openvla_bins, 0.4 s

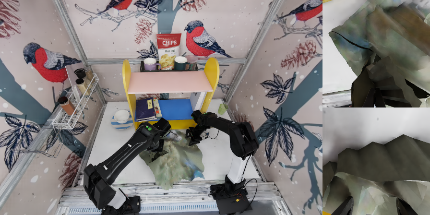R 191 233 914, -42 72 54, 20 66 -72, 56. L -41 223 725, -1 49 87, 98 17 -8, 0. Camera 890, 0 -67 -74

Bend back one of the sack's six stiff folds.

128 128 128 128 128 128 154 86 128 142 129 125 131 0
